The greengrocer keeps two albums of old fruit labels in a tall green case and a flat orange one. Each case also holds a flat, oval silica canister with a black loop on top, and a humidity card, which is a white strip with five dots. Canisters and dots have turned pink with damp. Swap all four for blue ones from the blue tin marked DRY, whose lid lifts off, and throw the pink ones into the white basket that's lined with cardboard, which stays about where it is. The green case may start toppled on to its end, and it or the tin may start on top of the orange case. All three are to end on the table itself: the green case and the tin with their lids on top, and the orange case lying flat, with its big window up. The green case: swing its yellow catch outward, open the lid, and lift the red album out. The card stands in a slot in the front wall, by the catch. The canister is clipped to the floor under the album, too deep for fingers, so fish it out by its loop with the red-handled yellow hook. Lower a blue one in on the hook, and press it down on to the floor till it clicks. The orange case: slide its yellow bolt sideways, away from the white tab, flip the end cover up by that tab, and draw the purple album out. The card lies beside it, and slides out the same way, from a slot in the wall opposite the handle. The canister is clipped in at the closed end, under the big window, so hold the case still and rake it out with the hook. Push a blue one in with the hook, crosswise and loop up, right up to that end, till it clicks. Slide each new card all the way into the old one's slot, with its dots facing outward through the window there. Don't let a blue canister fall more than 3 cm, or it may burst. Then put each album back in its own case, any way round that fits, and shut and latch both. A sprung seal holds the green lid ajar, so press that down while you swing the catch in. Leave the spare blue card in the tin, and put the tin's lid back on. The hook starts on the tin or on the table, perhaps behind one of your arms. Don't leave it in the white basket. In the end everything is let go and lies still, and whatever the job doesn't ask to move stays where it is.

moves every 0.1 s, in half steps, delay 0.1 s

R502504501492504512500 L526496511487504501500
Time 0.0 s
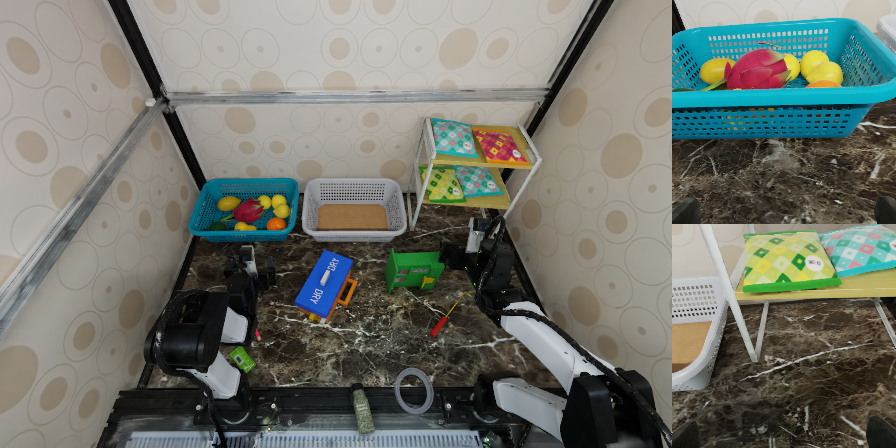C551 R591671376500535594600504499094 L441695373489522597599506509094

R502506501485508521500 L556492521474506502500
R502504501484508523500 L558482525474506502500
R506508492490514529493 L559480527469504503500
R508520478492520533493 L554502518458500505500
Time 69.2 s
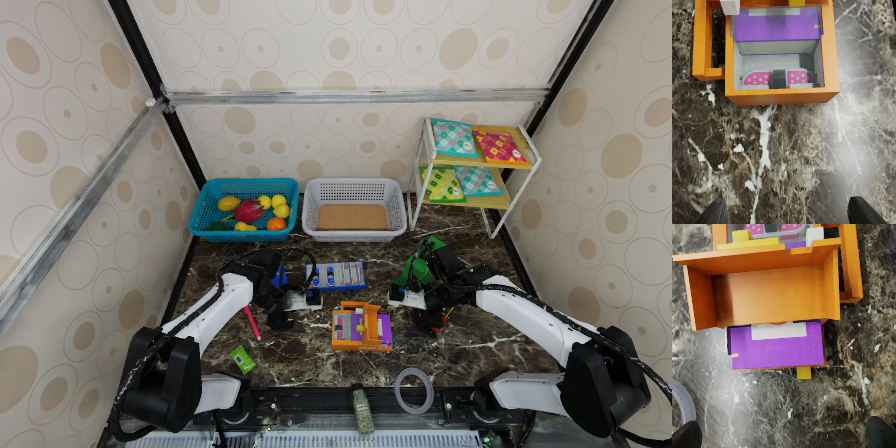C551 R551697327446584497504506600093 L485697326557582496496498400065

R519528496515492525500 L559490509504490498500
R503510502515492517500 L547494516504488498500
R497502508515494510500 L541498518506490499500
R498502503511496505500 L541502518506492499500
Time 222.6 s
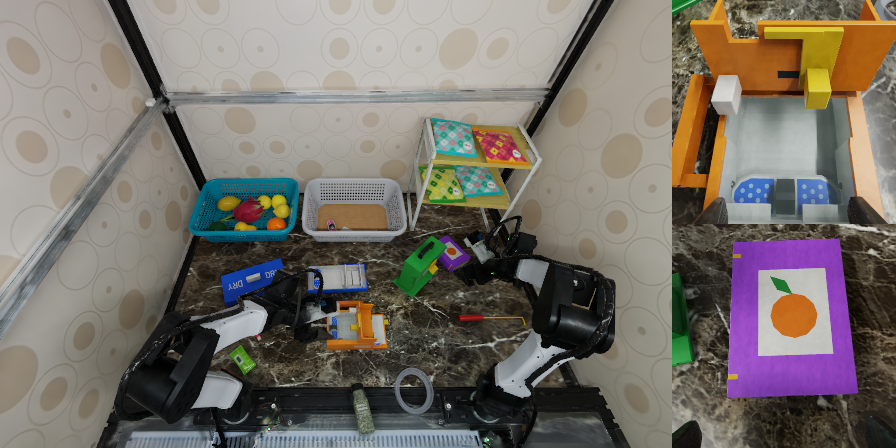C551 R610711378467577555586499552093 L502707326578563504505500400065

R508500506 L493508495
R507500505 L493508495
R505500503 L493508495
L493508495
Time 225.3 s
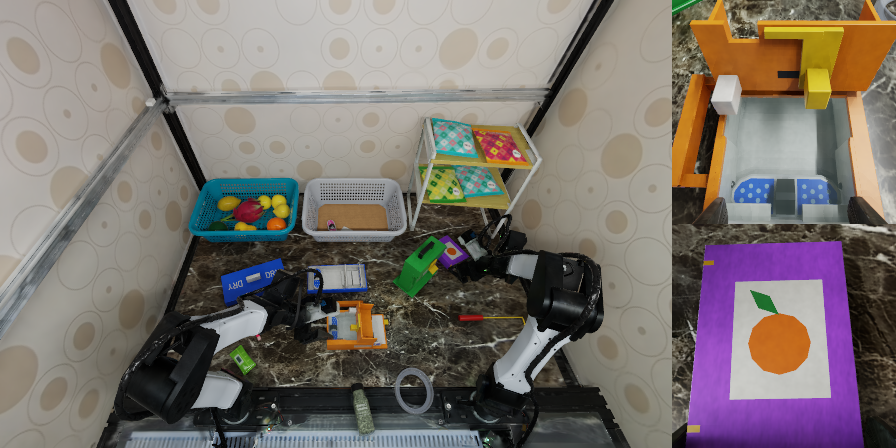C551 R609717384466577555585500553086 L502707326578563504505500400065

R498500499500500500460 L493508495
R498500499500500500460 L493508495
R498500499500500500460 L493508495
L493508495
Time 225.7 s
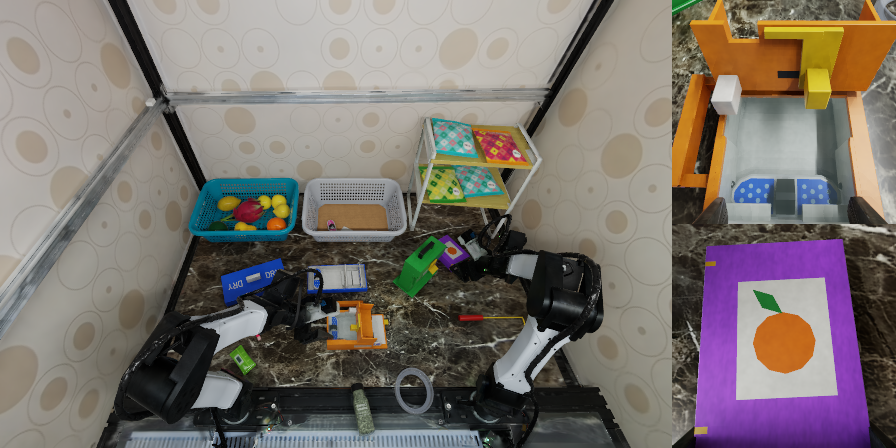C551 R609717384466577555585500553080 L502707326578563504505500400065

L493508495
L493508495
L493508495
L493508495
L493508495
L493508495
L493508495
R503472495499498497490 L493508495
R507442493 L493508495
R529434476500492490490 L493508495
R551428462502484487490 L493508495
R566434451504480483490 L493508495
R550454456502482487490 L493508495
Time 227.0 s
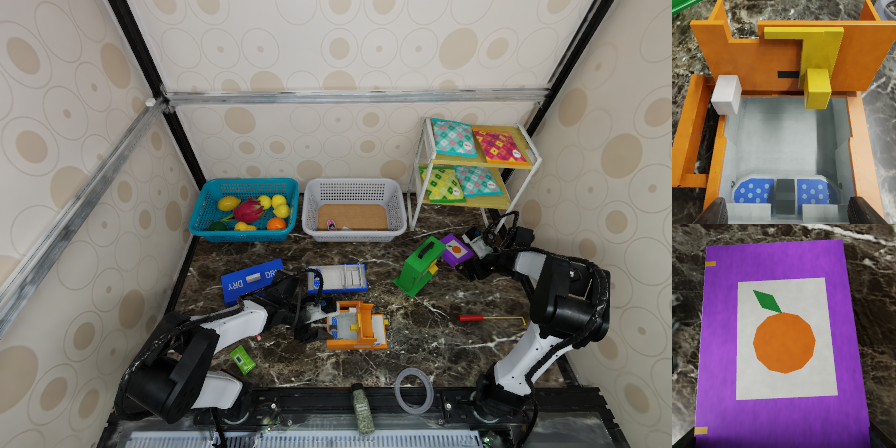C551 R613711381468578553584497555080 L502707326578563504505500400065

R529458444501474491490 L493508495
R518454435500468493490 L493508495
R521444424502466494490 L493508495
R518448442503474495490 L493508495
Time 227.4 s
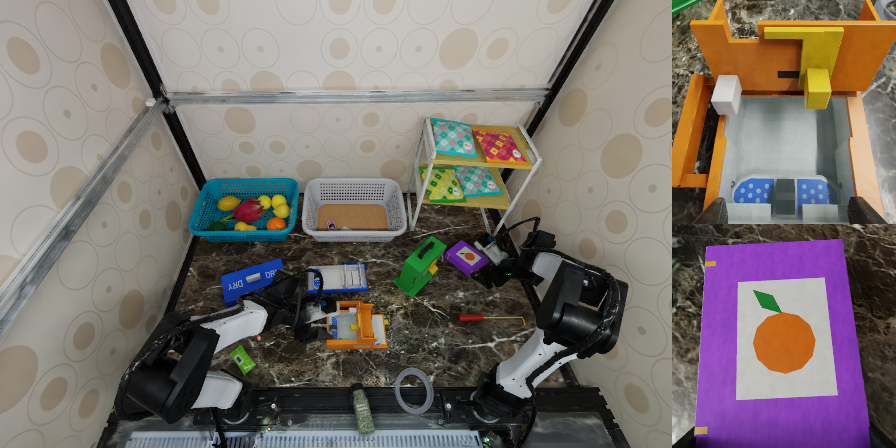C551 R621708373469582549579493561080 L502707326578563504505500400065

R498448436504470498490 L493508495
R480448428500464500490 L493508495
R473444413499460502490 L493508495
R477450431501470503490 L493508495
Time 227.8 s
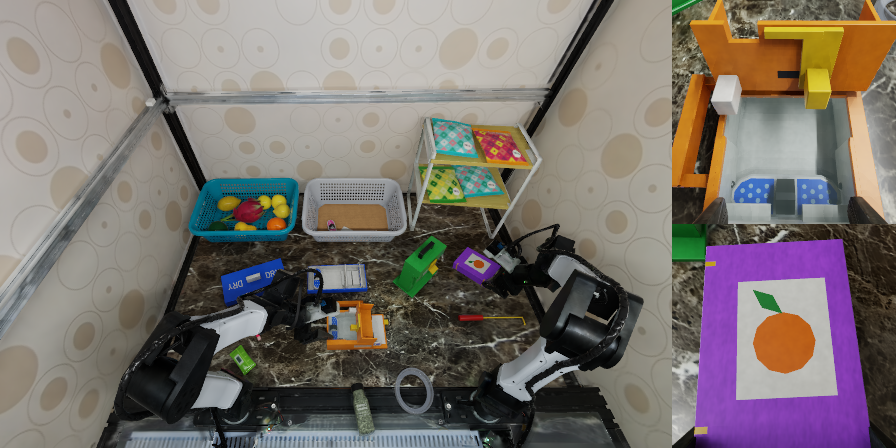C551 R624703363467583545570490570080 L502707326578563504505500400065

R465450432499470504490 L493508495
R450452429499466504490 L493508495
R440448417497464505490 L493508495
R450456431498472506490 L493508495
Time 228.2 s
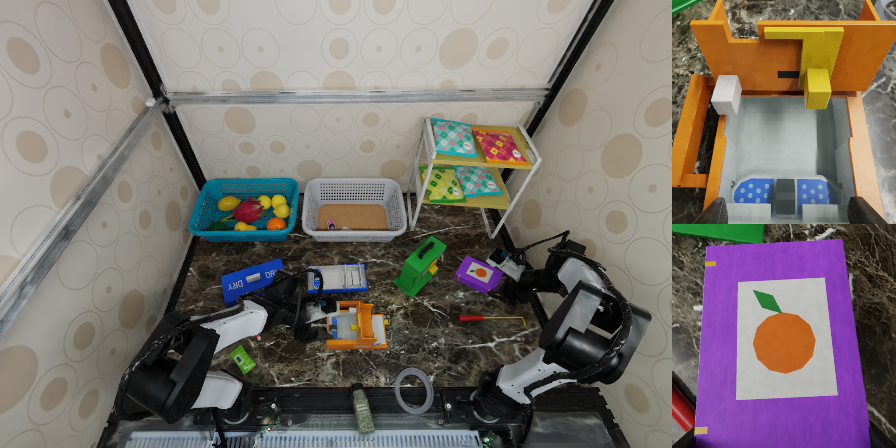C551 R621698355464584540560488579080 L502707326578563504505500400065

R438466428494472508490 L493508495
R427474426490472510490 L493508495
R415474415489468512490 L493508495
R428478428489474512490 L493508495
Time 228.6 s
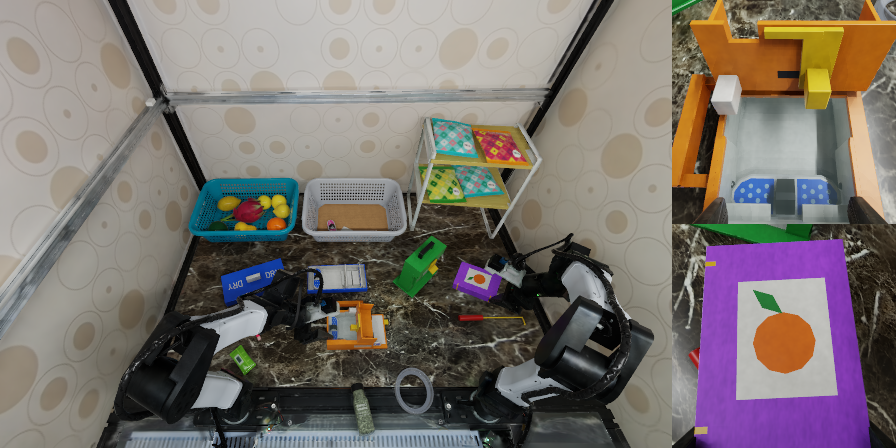C551 R616693347461585535549487586080 L502707326578563504505500400065

R421482431488472511490 L493508495
R413486432488470511490 L493508495
R401486425485466511490 L493508495
R426488434486476510490 L493508495
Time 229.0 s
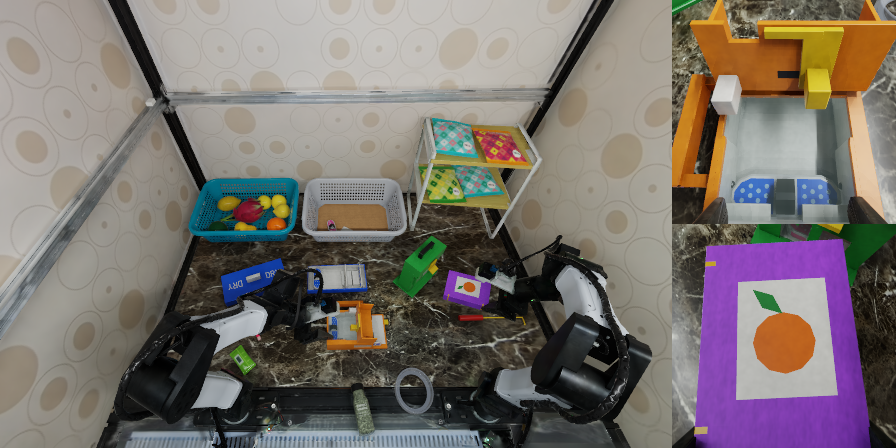C551 R605690341456585528536488592080 L502707326578563504505500400065

R427496440486474510490 L493508495
R419506441483472510490 L493508495
R410508440483468510490 L493508495
R407516448483466510490 L493508495
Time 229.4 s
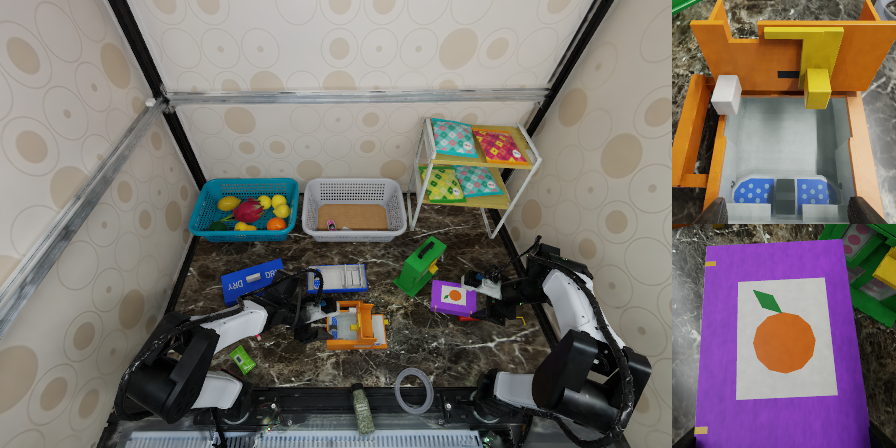C551 R594690336451585519521490597080 L502707326578563504505500400065

R413524457483468510490 L493508495
R426528466483472510490 L493508495
R436540480485474511490 L493508495
R441552491486476513490 L493508495
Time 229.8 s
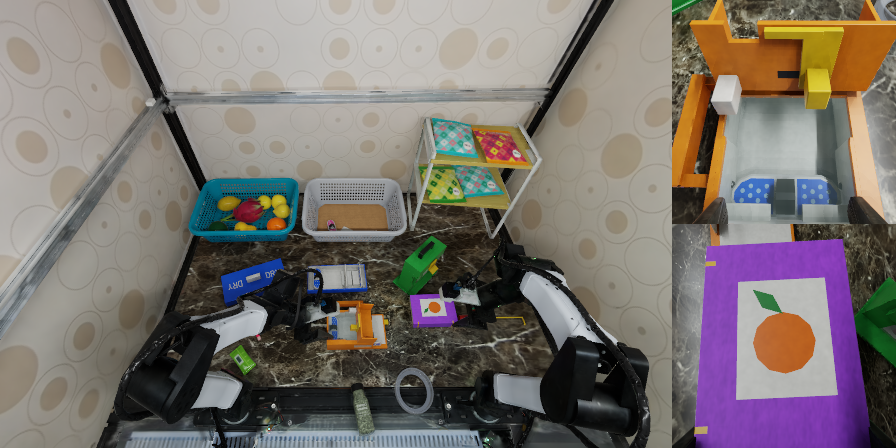C551 R581693332447585505501494600080 L502707326578563504505500400065

R439558494487474515490 L493508495
R433554495490476518490 L493508495
R436546497492480519490 L493508495
R443538495493484517490 L493508495
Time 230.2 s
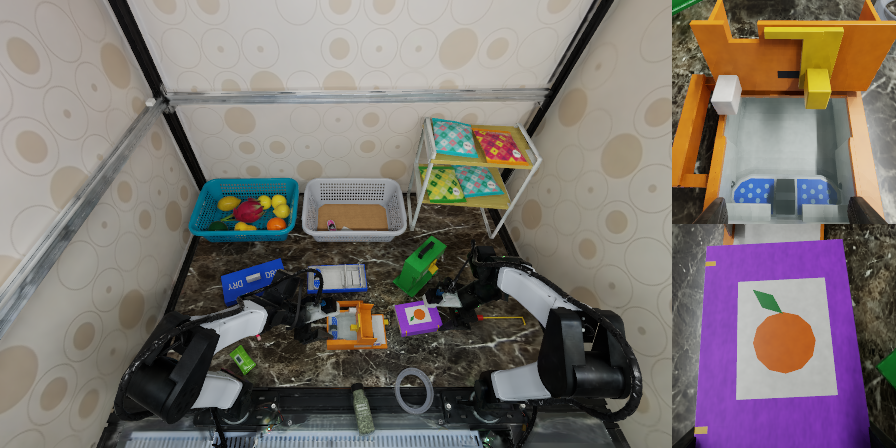C551 R573704333445583494486498599080 L502707326578563504505500400065

R451530493493490517490 L493508495
R460520492491494516490 L493508495
R465514488491496513490 L493508495
R467510484489500512490 L493508495
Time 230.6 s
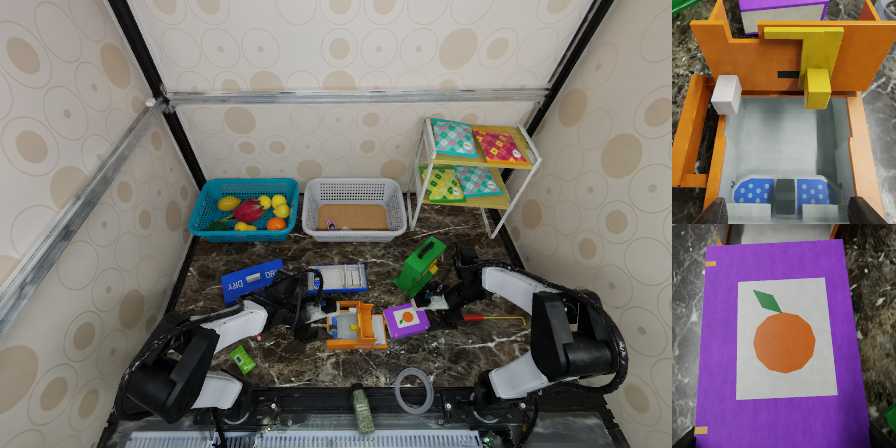C551 R566709334443582491479496598080 L502707326578563504505500400065

R470506480489500509490 L493508495
R480504476486502510490 L493508495
R482504477486502510490 L493508495
R481506475484502509490 L493508495
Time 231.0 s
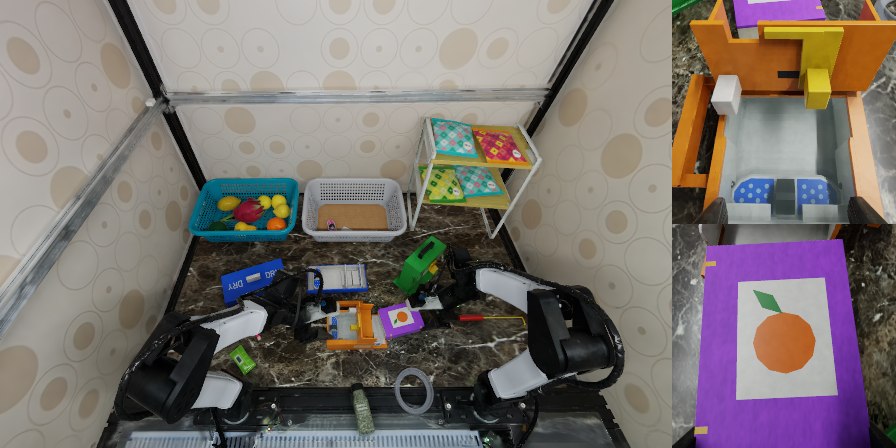C551 R563711335442581491477494597080 L502707326578563504505500400065

R478506472485502507490 L493508495
R477506474485502507490 L493508495
R484502474485502507490 L493508495
R490500476485502507490 L493508495
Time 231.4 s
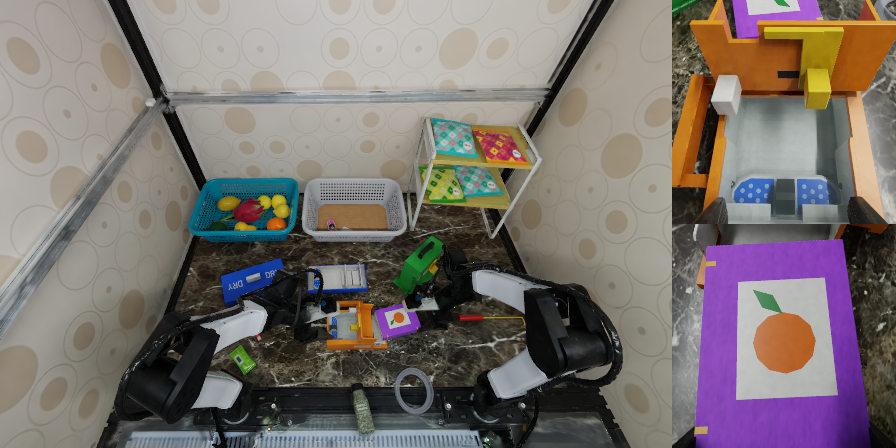C551 R561712335441581491477494597080 L502707326578563504505500400065

R493500475485502507490 L493508495
R494500474485502507490 L493508495
R494500474485502507490 L493508495
R495500472484500506490 L493508495
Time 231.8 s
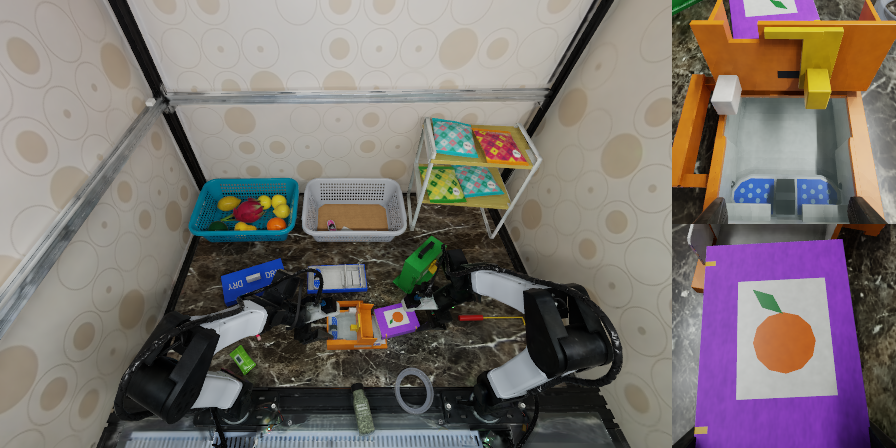C551 R560712335441580492478494597080 L502707326578563504505500400065

R495500475487500505490 L493508495
R496498481489500502490 L493508495
R499496487493500503490 L493508495
R500498493 L493508495
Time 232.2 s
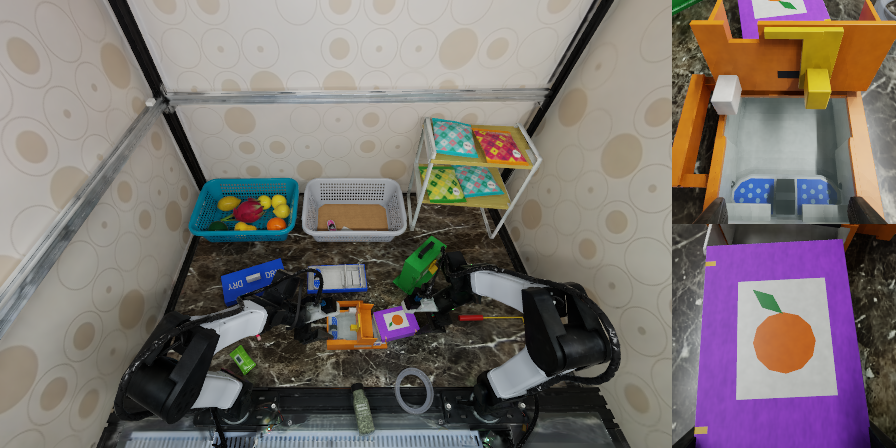C551 R560712333439579488479499598080 L502707326578563504505500400065

R501498496 L493508495
L493508495
L493508495
L493508495
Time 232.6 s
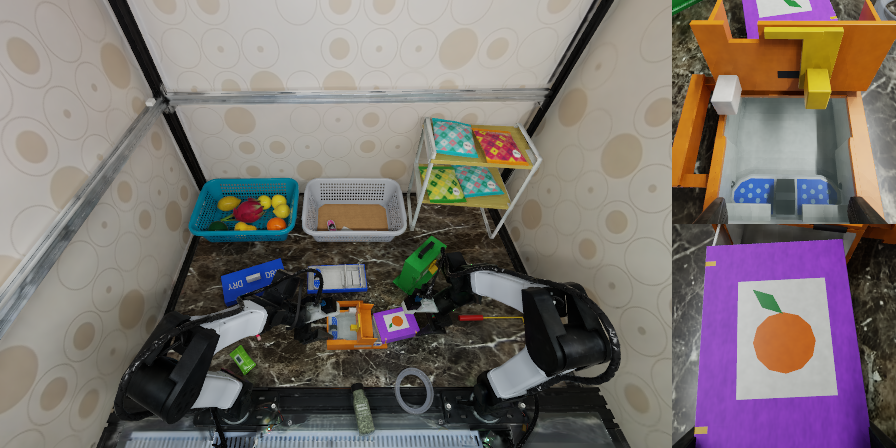C551 R559712332439578486479500598080 L502707326578563504505500400065

L493508495
R496504502501502498490 L493508495
R492508502 L493510495
R489512505503506499490 L493508495
R489510505 L493508495
R494508505 L493508495
R495502507 L493508495
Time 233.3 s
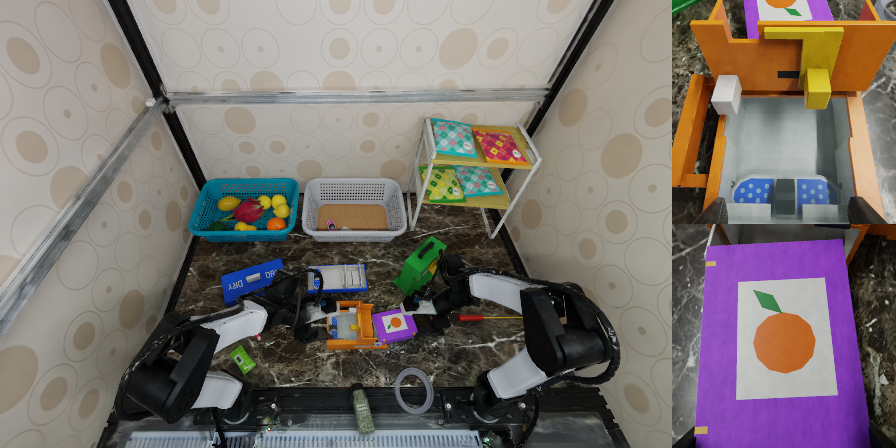C551 R558714331439578487480501598080 L502707326578563504505500400065

R491500506 L493508495
R485500507 L493508495
R485500507 L493508495
R484500509503504499490 L493508495
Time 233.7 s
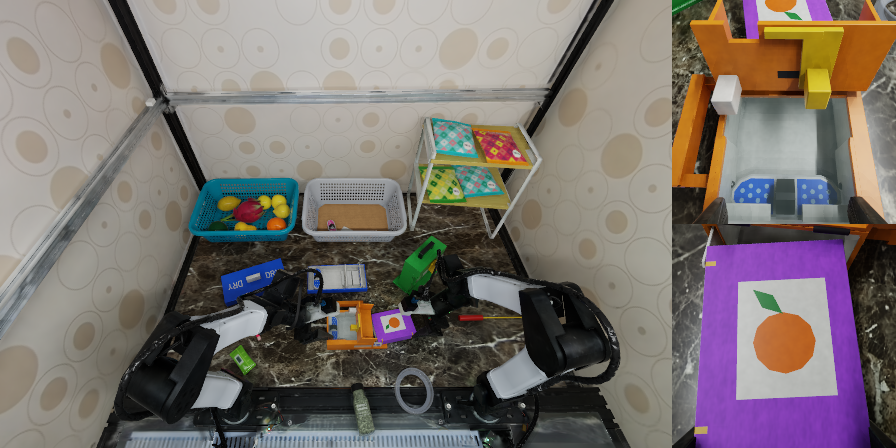C551 R557714331438578487481501598080 L502707326578563504505500400065

R483500510503506499490 L493508495
R485500511503506499490 L493508495
R485500507504510498490 L493508495
R486500503504514498490 L493508495
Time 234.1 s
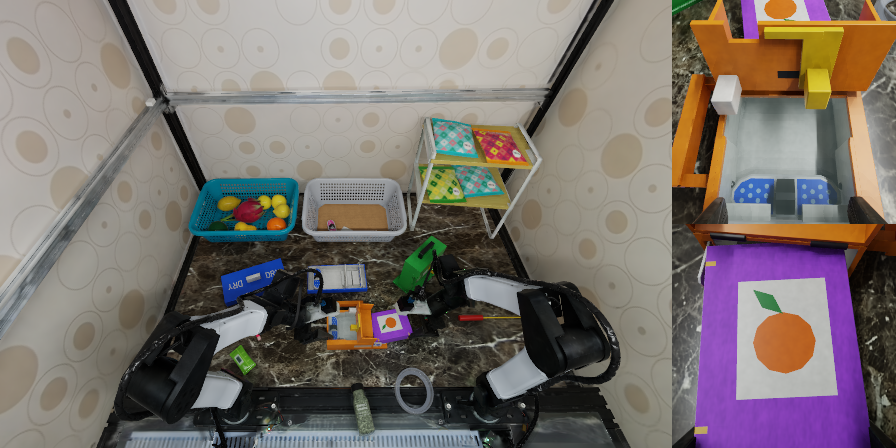C551 R555714331438577487482502598080 L502707326578563504505500400065

R489500502506514499490 L493508495
R487498505506514499490 L493508495
R483500507506514499490 L493508495
R483500510506514499490 L493508495
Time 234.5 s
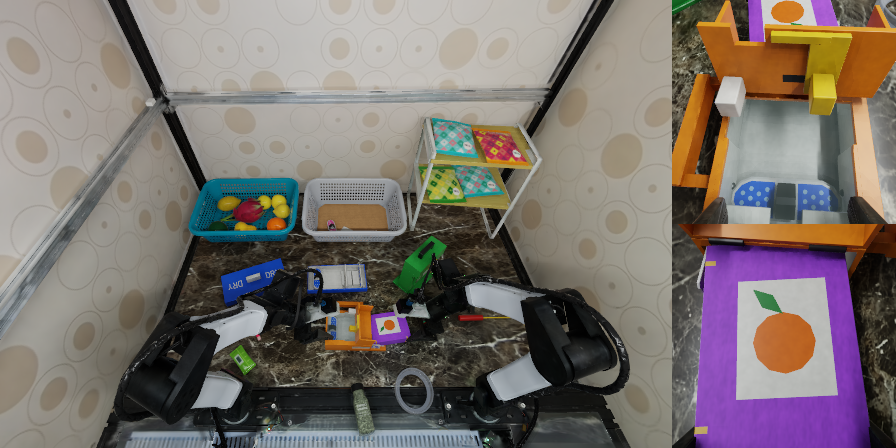C551 R553714328437577489487503599080 L502707326577563504505500400065

R500500500500500500490 L493508495
R500500500500500500490 L493508495
L495508497
L495508497
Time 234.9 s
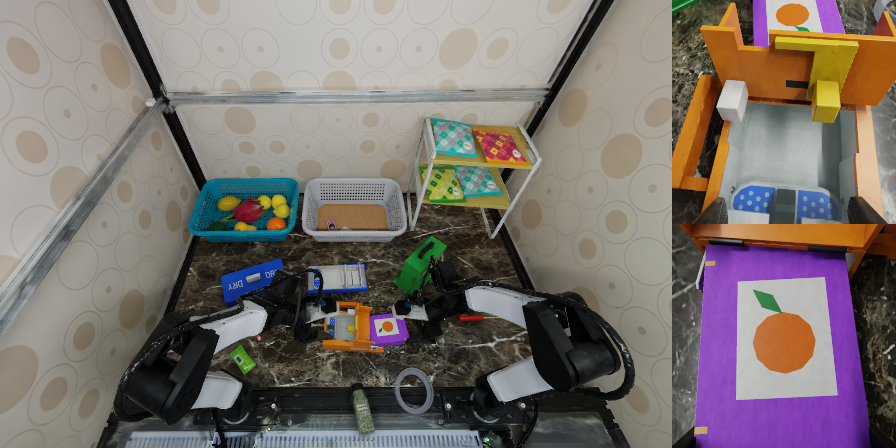C551 R552714327437577490488504599080 L502707326577563504506500400065

L495508497
R510496502 L493508495
R518494503504502498490 L495508497
R523494499 L495508497
R519494501 L493508495
R518492503507500497490 L495508497
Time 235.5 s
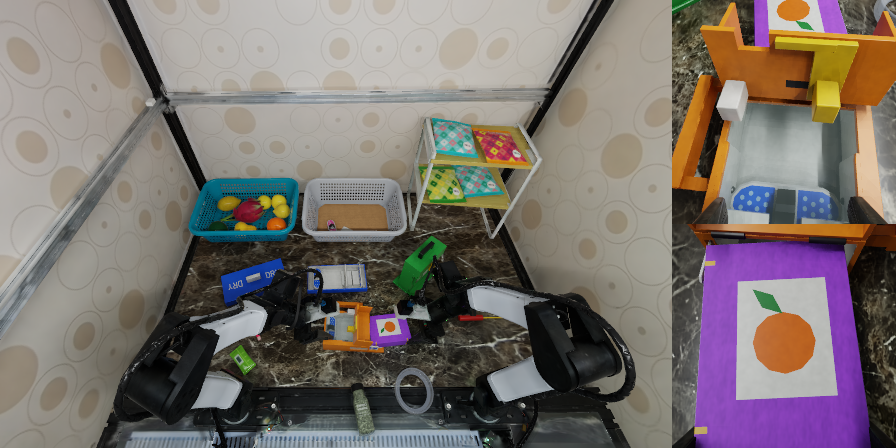C551 R554714327437577489489505599080 L502707326577563504506500400065

R518490503509500497490 L495508497
R519488501509500497490 L493508495
R520488502511500495490 L493508495
R519492504511500495490 L493508495
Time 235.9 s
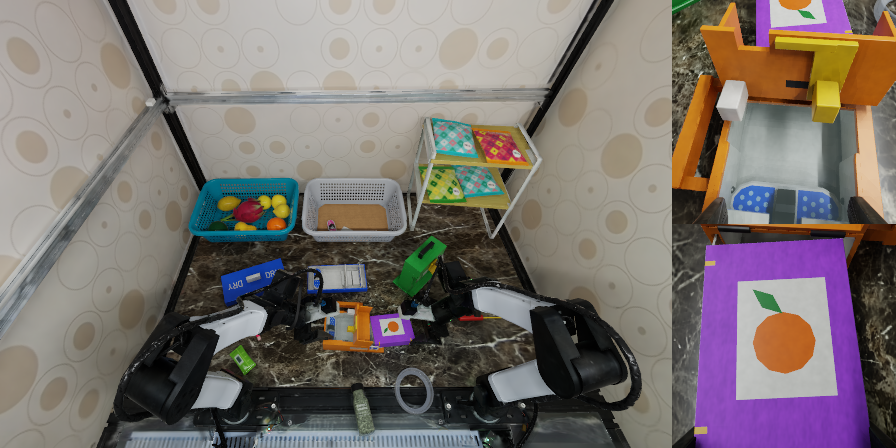C551 R556712326436577491490503599080 L502707326577563504506500400065

R515496503508500496490 L493508495
R512500504508500496490 L495508497
R509500504506500495490 L495508497
R508500506506500495490 L495508497
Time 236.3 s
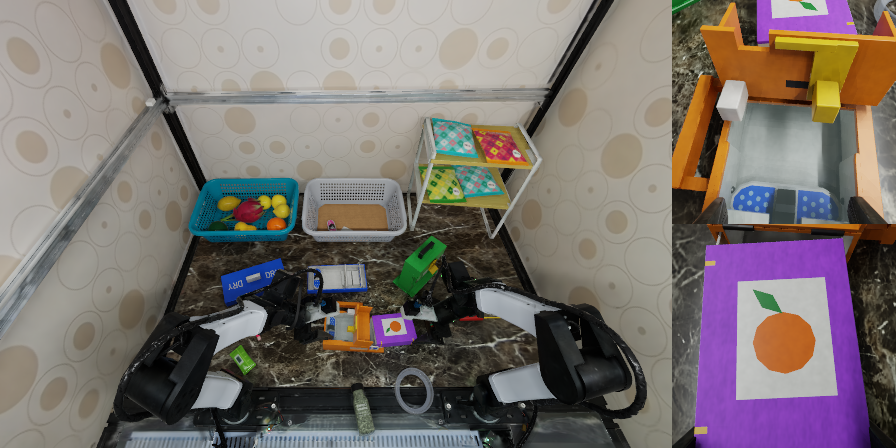C551 R557712326436577492490502600080 L502707326577563504506500400065

R508500506506500495490 L493508495
R508500506506500495490 L493508495
R508502506505500496490 L495508497
R507502505 L495508497
R504502505 L495508497
L493508495
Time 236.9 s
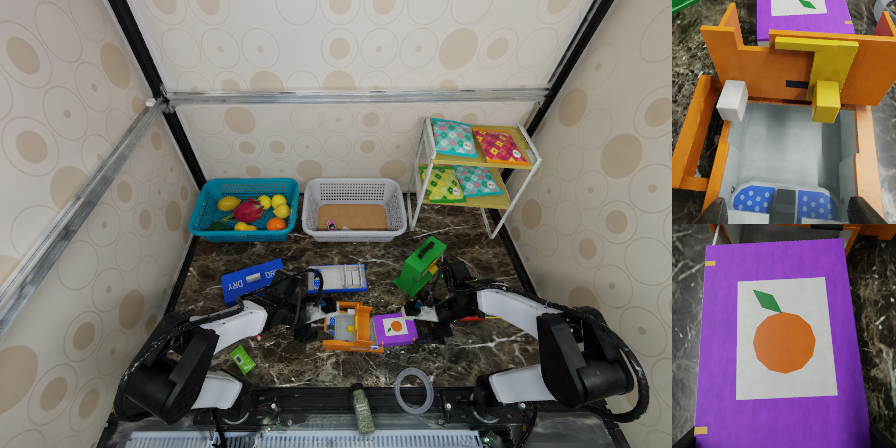C551 R558712327438578494490500600080 L502707326577563504506500400065

L495508497
L495508497
L493508495
R495504504 L493508495
R491508506 L493508495
R489508505 L495508497
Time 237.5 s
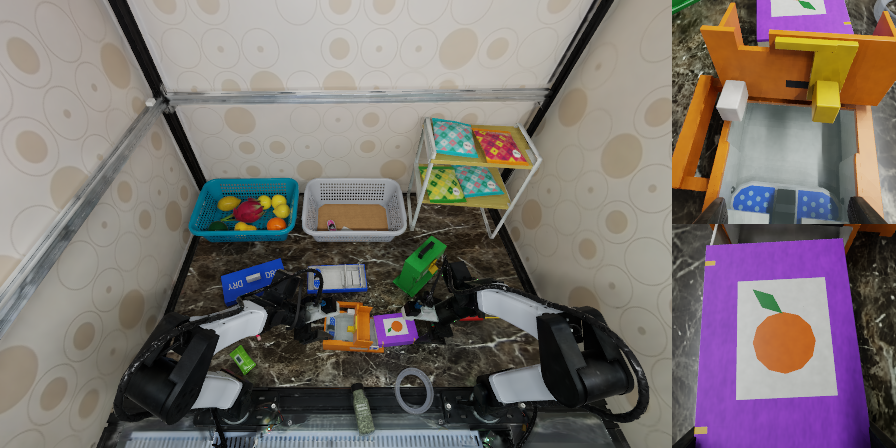C551 R559712327438578494490500600080 L502707326577563504506500400065

R489512505 L493508495
R486516503 L495508497
R489516502 L493508495
R492512502 L495508497
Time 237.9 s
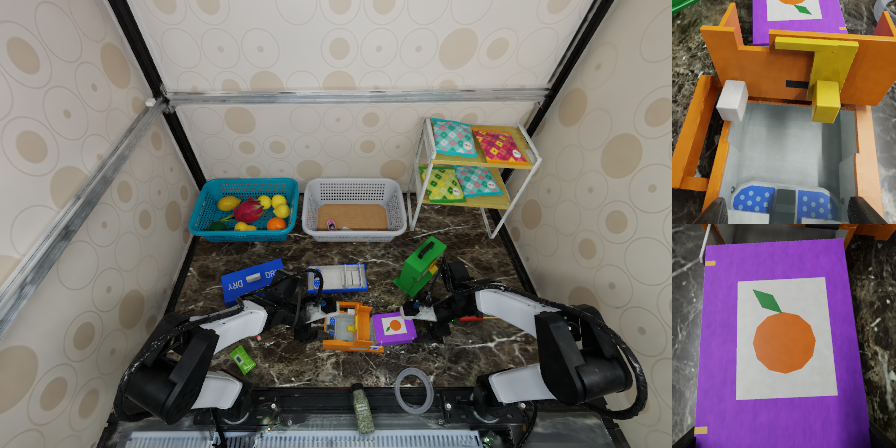C551 R558713328438578495490499599080 L502707326577563504506500400065

R493508503 L495508497
R489506502 L495508497
R483508500 L495508497
R483508500 L495508497
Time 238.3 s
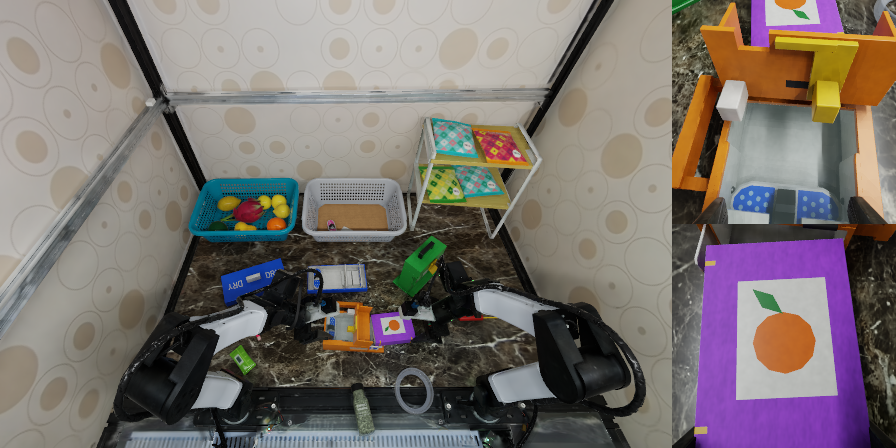C551 R557713328438578495490499599080 L502707326577563504506500400065

R481506504497506501490 L493508495
R481506506497508501490 L493508495
R481506506497508501490 L493508495
R483504503497512501490 L495508497
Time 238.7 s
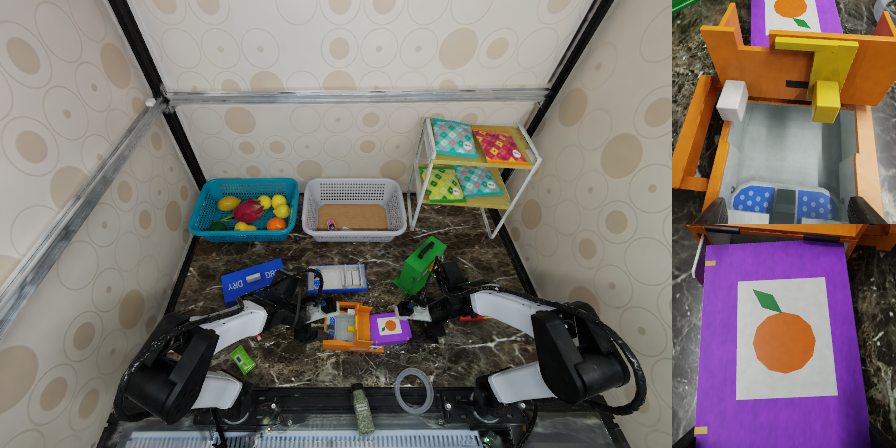C551 R554713328438578495491499600080 L502707326577563504506500400065

R484504499497514501490 L495508497
R484502499499514502490 L493508495
R484500499502514501490 L495508497
R481500499502516501490 L495508497
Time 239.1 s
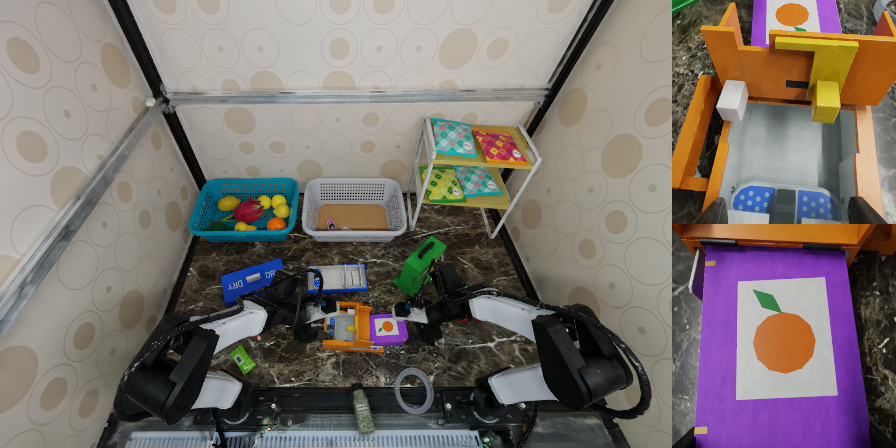C551 R552714327437578496495500600080 L502707326577563504506500400065

R483500500502514501490 L493508495
R482502502501514503490 L495508497
R482502502501514503490 L495508497
R482502502501512503490 L495508497
